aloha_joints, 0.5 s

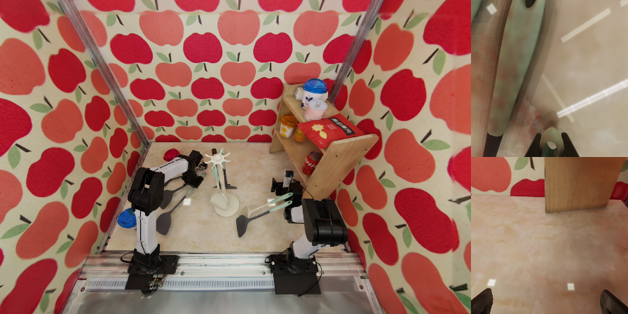R joints -3 91 17 55 -3 -1, 379 -308 98, 95 3 -32, 2 -100 -2, 91. L joints -18 121 87 -52 -1 13, 388 175 25, 7 -1 -100, -52 -85 -3, 18. Camera -129 -48 903, 64 -1 -77, -1 -100 0
[-0.313, 2.119, 1.517, -0.912, -0.012, 0.222, 0.20, -0.051, 1.589, 0.296, 0.963, -0.053, -0.011, 1.00]

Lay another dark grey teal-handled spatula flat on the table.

[-0.308, 2.122, 1.501, -0.950, 0.003, 0.227, 0.00, -0.051, 1.589, 0.296, 0.963, -0.053, -0.011, 1.00]
